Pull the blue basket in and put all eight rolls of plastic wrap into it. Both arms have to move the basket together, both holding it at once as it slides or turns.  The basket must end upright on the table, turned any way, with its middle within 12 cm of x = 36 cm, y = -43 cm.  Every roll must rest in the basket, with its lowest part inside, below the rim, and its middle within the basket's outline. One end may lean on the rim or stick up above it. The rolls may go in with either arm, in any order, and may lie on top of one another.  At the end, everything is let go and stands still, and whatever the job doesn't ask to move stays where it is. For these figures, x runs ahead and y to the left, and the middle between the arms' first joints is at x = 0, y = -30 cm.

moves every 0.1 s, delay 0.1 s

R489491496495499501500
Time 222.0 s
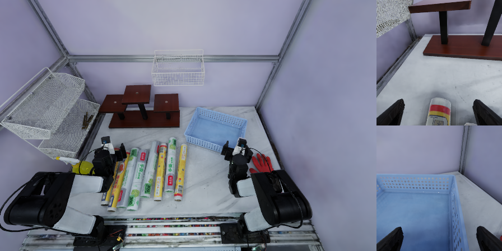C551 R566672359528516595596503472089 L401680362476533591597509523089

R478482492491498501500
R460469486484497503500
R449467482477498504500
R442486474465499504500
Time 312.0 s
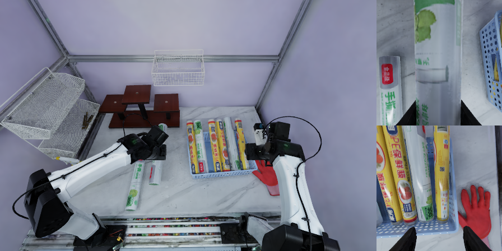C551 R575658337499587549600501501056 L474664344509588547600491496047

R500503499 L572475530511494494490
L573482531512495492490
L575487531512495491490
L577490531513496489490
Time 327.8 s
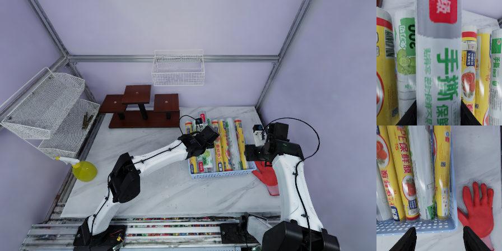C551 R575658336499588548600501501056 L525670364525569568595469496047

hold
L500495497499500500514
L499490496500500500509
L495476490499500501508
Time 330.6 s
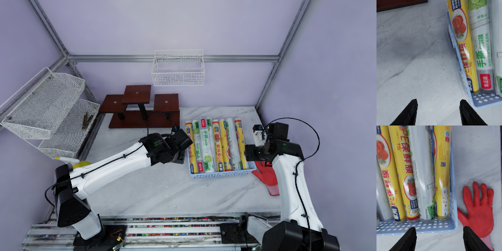C551 R575658336499588548600501501056 L486659336507588548599501483056

L501498501
L501498501
L501498501
L501498501
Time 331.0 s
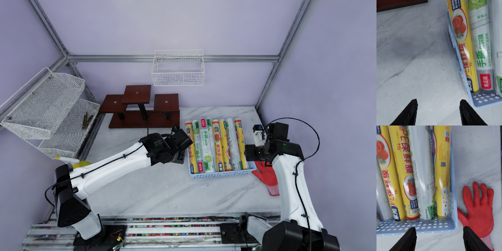C551 R575658336499588548600501501056 L486659336507588548599501483056

L501498501
L501498501
L501498501
L500499501
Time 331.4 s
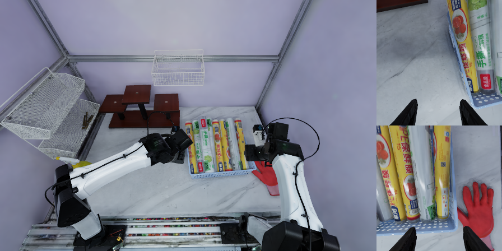C551 R575658336499588548600501501056 L486659337507588548599501483056

L501499501
hold
hold
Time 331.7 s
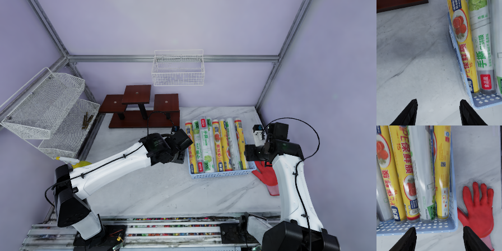C551 R575658336499588548600501501056 L486659337507588548599502483056

done
